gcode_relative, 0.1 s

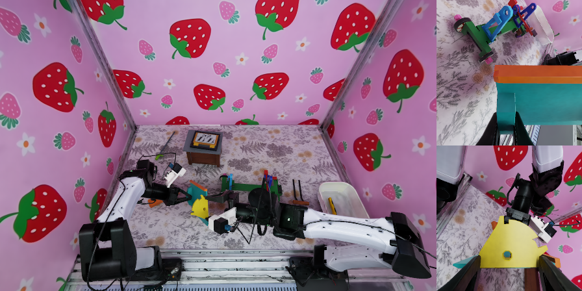R 132 91 261, 24 93 -27, 72 1 69, 66. L 218 182 161, 6 -84 -54, -61 -46 65, 14. Camera -122 61 885, 64 0 -77, -1 -100 -1

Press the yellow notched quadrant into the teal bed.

T1 G91 G1 X0.9 Y-0.2 Z-0.6 A0.0 B0.0 C0.0 S81.5
T2 G91 G1 X-1.1 Y0.1 Z-0.3 A0.2 B0.0 C0.0 S0.0
